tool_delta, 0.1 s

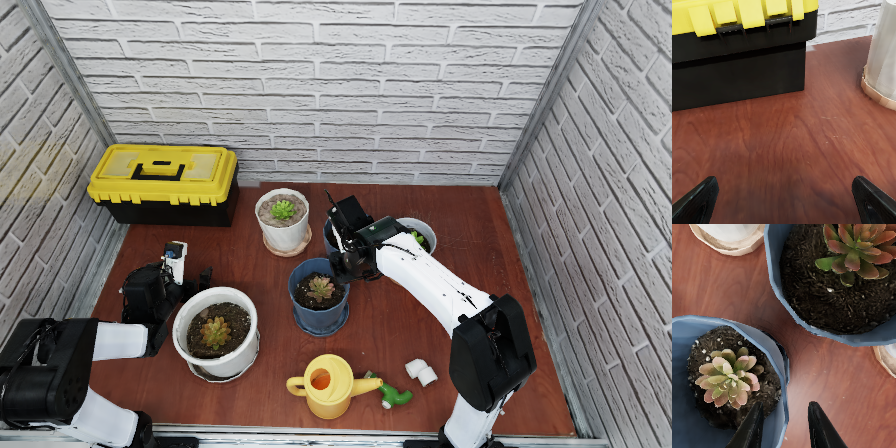R 35 751 454, -16 94 31, 94 5 34, 34. L -350 818 501, 9 41 91, 98 11 -15, 95. Camera 896, 1 79 62, 100 -1 0

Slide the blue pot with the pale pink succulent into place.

R497499521500497500501 L500500500
